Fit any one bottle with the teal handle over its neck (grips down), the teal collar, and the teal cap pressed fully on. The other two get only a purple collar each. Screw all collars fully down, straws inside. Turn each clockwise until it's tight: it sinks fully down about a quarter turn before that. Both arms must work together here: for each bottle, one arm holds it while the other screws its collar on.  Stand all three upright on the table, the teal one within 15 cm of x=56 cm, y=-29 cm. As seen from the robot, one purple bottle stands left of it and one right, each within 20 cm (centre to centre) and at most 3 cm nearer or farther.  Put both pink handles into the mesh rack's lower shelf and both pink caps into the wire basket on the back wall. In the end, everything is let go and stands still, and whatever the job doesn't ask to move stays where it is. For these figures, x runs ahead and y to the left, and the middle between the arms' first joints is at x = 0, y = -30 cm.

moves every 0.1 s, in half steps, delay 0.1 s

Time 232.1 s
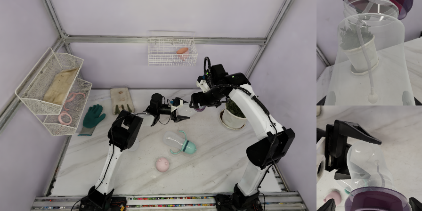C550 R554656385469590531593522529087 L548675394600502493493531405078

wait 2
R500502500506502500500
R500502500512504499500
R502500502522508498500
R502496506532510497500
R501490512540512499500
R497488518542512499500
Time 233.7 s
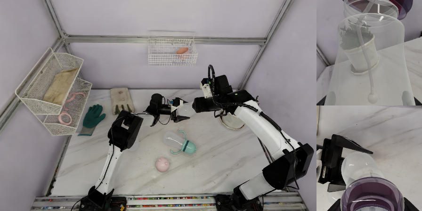C550 R555656385474579556596514525068 L548675394600502493493531405078

R498500506506502500460
R498500506506502500460
R498498506
R499498508
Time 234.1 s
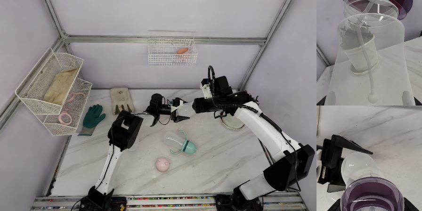C550 R555656385474578557596513525068 L548676394600502493493531405078

R498498506
R498498506
R498498506
R498498506
R498498506
R498500506
R500500506
R500500504
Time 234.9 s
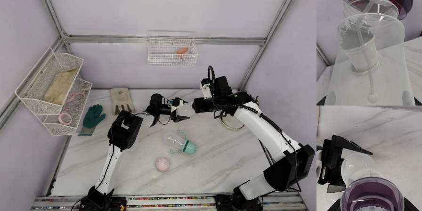C550 R555656385474578558596513525068 L547675394600502493493531405078

R500500504
R500500504
hold
hold
hold
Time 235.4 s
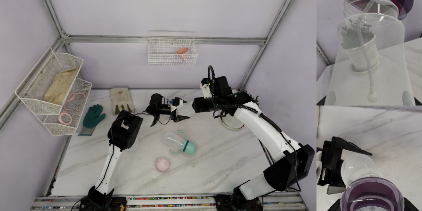C550 R555656386475577559596513524068 L547675395600502495494530405078

R500502496 L502500496
R500502494 L502500494
R500502494 L500500496
R500502494 L500500496
R500502494 L500500496
R500502494 L500500494
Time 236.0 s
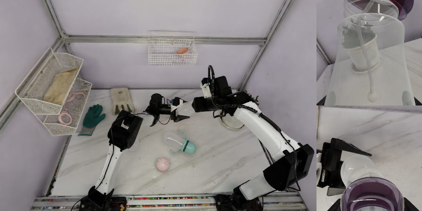C550 R555656387475577559596514523068 L547675395600502495495530405078

R500502496 L500500496
R500502496 L500500496
R500502496 L500500496
L500500496
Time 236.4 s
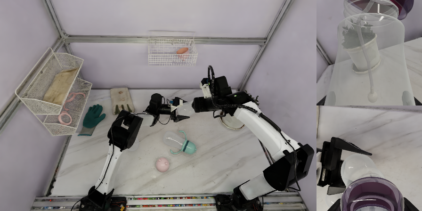C550 R555656386475577559596513524068 L547676395600502495495531405078

hold
hold
hold
R502496496
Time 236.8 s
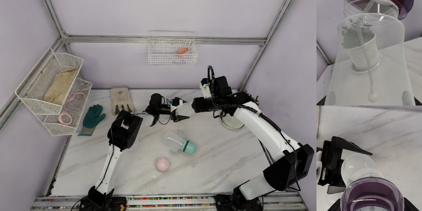C550 R555656386474577558596514525068 L547676395600502494494531405078

R504490494
R507484491498498500490
R511478487496498500490
R511476487490492505490
R513474493485488511490 L500498506
R514478499479484516490 L500498506
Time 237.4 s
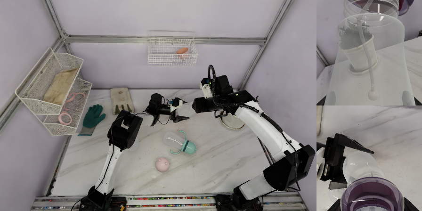C550 R555655384472579555595515527068 L547676394600502492492530405078

R508488497475480516490 L500498506
R501496492471478516490 L500498506
R501496488471476516490
R501496486473478516490
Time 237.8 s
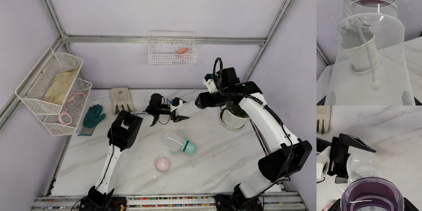C550 R557652386462581544591526532068 L547676394600502494493530405078

R501494484477480514490
R501496484504450494490
R497496482528418476490
R497498482547394464490
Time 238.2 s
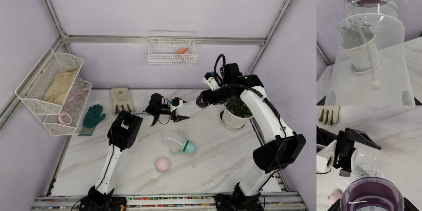C550 R558651386454582534585529544068 L547676395600502494494531405078

R497498484557380457490
R497500484560374453490
R499502486564372451490
R499502486564370451490
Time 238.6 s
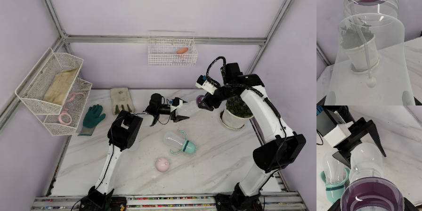C550 R559651386453582533550494586068 L547676394600502494493531405078

R499502486564370451490
R499502486564370451490
R499502484564370451490
R499504486543406464490
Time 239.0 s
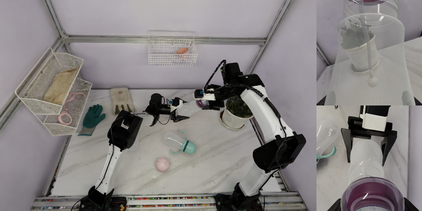C550 R559651387454582533486457589068 L547676394600502494493531405078

R499504484524442480490
R499504484507470491490
R499504484498484498490
R499504484494492500490
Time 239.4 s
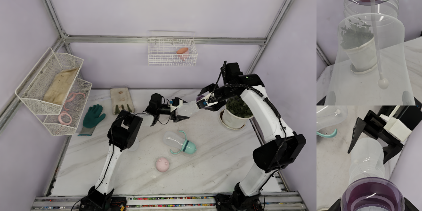C550 R559651387454582533454446571068 L547676394600502494493531405078

R499504484492496503490
R499504484490498503490
R499504486492500503490
R499502492494500500490
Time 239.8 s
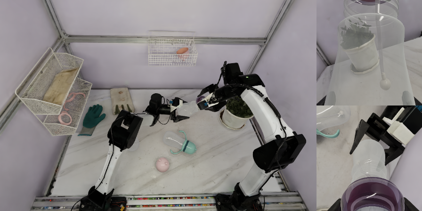C550 R559651386453583531452447570068 L547676394600502494493531405078

hold
hold
hold
hold
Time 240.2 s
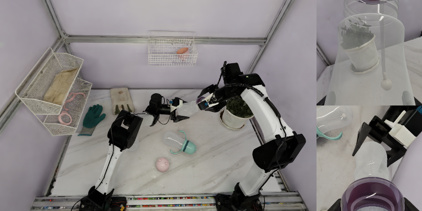C550 R559651385453583529452448571068 L547676394600502494493531405078

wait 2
R498504504
R494508506
R491516509
R489522513
R489528515
R485534513
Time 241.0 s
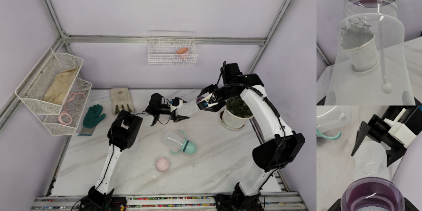C550 R559652386453583529453448571068 L547675395600502494493531405078

R485532511
R485528509
R489526507500502498490
R490526505498502498490
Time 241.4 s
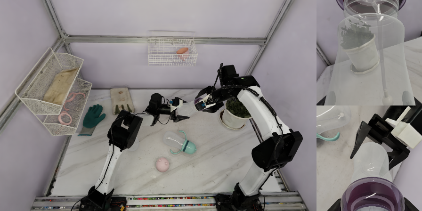C550 R557655388452583529453448571068 L547675395600502494493531405078

R492526505
R494528502496500496490
R494530502494500496490
R494532500494500496490
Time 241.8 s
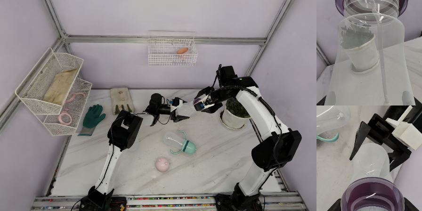C550 R557657388452583529453448572068 L547676395600502494493530405078

R494530500494498496490
R494528498494498496490 L502496498
R494528498494498496490 L502496498
R494526498494498496490 L502496498
R494528498494498496490 L502496498
R494528498494498496490 L502496498
R494526498494500496490 L502496498
R494526498494500496490 L502496498
R494526498494500496490 L502496498
R494526496494498496490 L502496498
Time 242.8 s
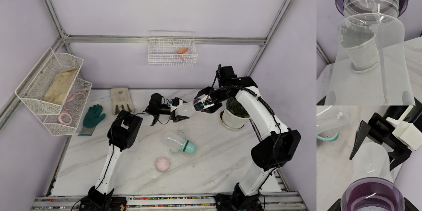C550 R557657389452583529453448572068 L547676395600502494494530405078

R494526496494498496490 L502496498
R494524494494498496490 L502494496
R494524494494498496490 L502494496
R494524494477530508490 L502494498
R494524494459560519490 L502494498
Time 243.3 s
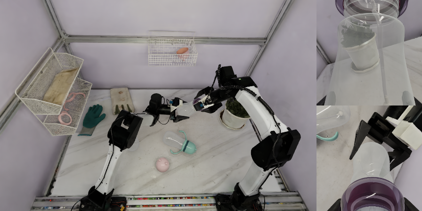C550 R557658389453583529454449573068 L547676395600502495494530405078

R494524494444586529490 L502494496
R494524494436600533490 L502494498
R494524494433606536490 L502496498
R494522494431610538490 L502496498
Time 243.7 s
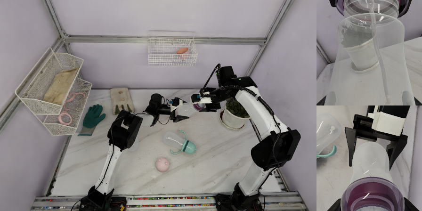C550 R557658388452583529491463593068 L547676395600502495494530405078

R496522494429612538490 L502496498
R496522494429614538490 L502496498
R496520496429614538490 L500496498
R496520496429614538490 L502496498
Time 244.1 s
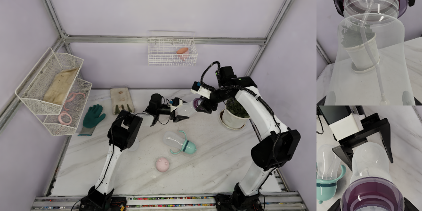C550 R556658387452583529545496589068 L547676395600502495494530405078

R500520496431614538490
R502516498433614536490
R502516498433614536490
R504514498433614536490
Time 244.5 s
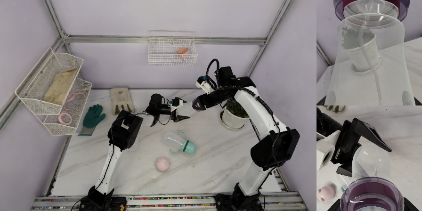C550 R554658387451583528581531549068 L547676395600501494494531405078

R504514500433614536490
R504516500433614536490
R502516500433614536490
R502516500433614536490
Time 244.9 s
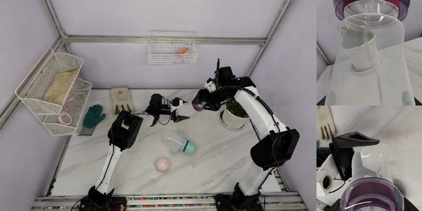C550 R553657387451583528584553490068 L547676395600502494494530405078

R502516500433614536490
R504518502432616534490 L498498502
R504518502432618534490 L498496504
R504520502430618534490 L498496504
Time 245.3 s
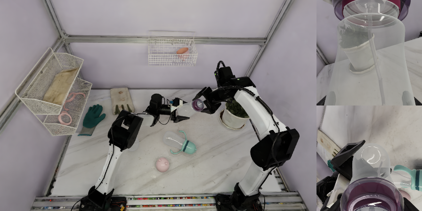C550 R553657387451583528556554437068 L547676394600502492491527404078

R500500500500500500490 L499492510510494497490
R500500500500500500490 L502484524522486494490
L504482530526482494490
R502502496496504502490 L503486518518488495490
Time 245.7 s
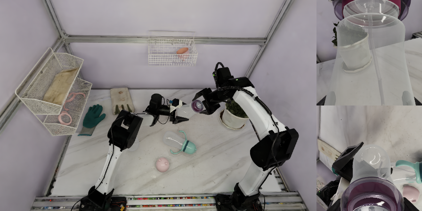C550 R552658387453584528549551429068 L547677392599503489488523403078

R504502496492508503490 L503488514516492497490
R502504494490510503490 L501488510512494497490
R501504492488512503490 L503490508510496497490
R503504490488512503490 L502492506508496497490
